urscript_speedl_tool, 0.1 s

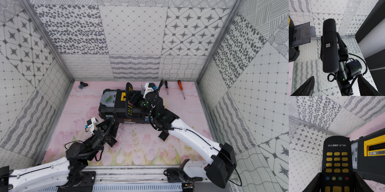R -57 561 424, -67 23 71, 45 88 15, 50. L -132 585 281, 59 -29 76, -19 -96 -21, 69. Camera 896, 2 80 60, 100 -2 0

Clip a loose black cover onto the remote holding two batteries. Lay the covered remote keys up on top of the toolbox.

speedl(in_tool([-0.017, -0.002, 0.116, -0.53, -0.07, -0.43]), a=5) # right
rq_move(173) # right
speedl(in_tool([0.087, -0.022, -0.013, 0.35, -0.31, 0.55]), a=5) # left
rq_move(63) # left
